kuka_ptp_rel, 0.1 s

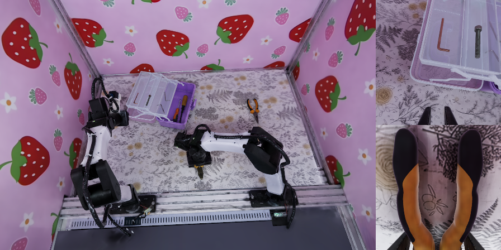R joints 62 114 78 -55 0 55, 167 7 18, -1 -2 -100, 12 -99 1, 55. L joints 14 78 55 -26 21 10, 370 334 155, 68 -20 -70, -13 -98 16, 14. Camera -166 48 971, 50 0 -87, -4 -100 -3

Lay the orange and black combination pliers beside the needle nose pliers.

R: GRIP(42.7)
L: GRIP(13.3)
